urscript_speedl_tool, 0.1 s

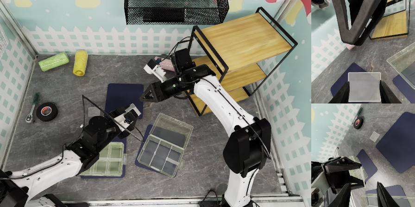R -8 655 379, -83 56 -7, 42 70 58, 40. L -62 705 337, 57 31 76, 63 43 -64, 47. Camera 863, 4 88 47, 100 -4 0

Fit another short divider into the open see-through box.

speedl(in_tool([0.000, 0.000, 0.000, 0.00, 0.00, 0.00]), a=5) # right
rq_move(145) # right
speedl(in_tool([0.015, -0.001, 0.004, -0.01, 0.05, 0.00]), a=5) # left
rq_move(134) # left
